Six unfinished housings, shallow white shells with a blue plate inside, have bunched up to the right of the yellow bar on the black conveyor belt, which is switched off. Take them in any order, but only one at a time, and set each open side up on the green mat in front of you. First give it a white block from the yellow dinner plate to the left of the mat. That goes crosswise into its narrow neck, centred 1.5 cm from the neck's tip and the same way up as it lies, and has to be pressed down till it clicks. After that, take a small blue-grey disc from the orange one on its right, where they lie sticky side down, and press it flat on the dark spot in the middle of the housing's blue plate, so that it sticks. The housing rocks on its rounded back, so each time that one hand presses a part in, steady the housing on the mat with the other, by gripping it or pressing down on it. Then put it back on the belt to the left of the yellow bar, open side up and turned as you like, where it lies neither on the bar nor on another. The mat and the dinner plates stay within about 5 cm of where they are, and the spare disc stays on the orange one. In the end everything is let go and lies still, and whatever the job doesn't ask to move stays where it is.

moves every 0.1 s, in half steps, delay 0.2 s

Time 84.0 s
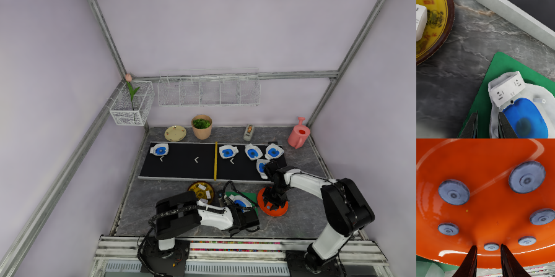C550 R569723319482596477581501442025 L519721322501575566590470532021

R504508493
R504508493
R504508493
R504508493
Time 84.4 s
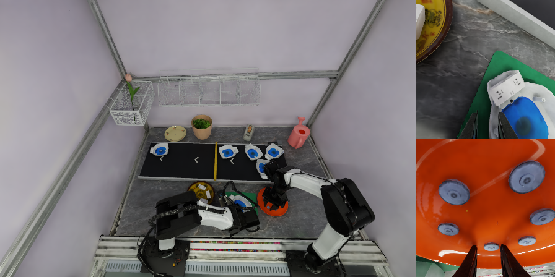C550 R569723319482596477581501442025 L519721321501575566590471531021

R504508493
R504508493
R504508493
R504508493
R504508493496500498485 L502498501500500500478
R504508493496500498485 L502498501500500500478
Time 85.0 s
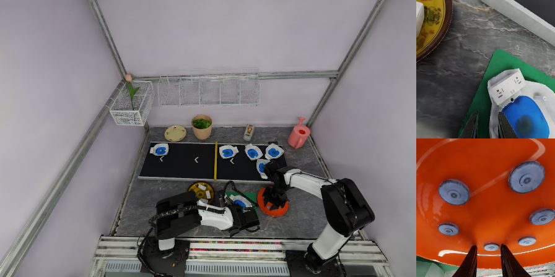C550 R569723319482596477581501442025 L520721321502576565590471531021

R500508496498498499492 L503498499500500500494
R501508498
R500504500
R500500500
